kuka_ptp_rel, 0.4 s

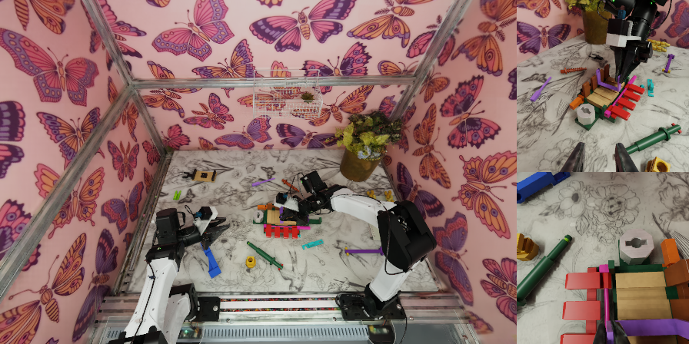R joints 28 102 64 -29 -39 -49, 291 -27 95, -2 72 -70, 99 -5 -9, 4. L joints 9 48 25 -17 64 37, 225 186 184, 48 -84 -27, -87 -50 0, 28. Camera -120 61 885, 63 1 -78, -1 -100 -2

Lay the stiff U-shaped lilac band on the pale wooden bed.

R: PTP_REL {A1 -0.02, A2 0.88, A3 -1.12, A4 2.01, A5 -0.01, A6 -0.04}
R: GRIP(0.0)
L: GRIP(26.9)
